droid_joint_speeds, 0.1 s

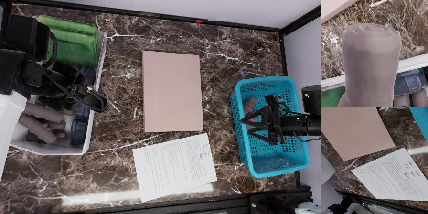R joints 22 95 83 -62 -34 54, 303 -197 182, 1 61 -79, -51 -68 -53, 66. L joints -6 114 110 -78 22 110, 403 300 165, 6 -39 -92, -89 40 -23, 44. Camera 289 202 702, 13 -22 -97, -2 -98 22

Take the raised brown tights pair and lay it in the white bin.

[-0.04, -0.02, 0.00, -0.10, 0.24, 0.02, 0.31, 0.09, 0.19, 0.21, -0.14, -0.30, -0.07, 1.00]
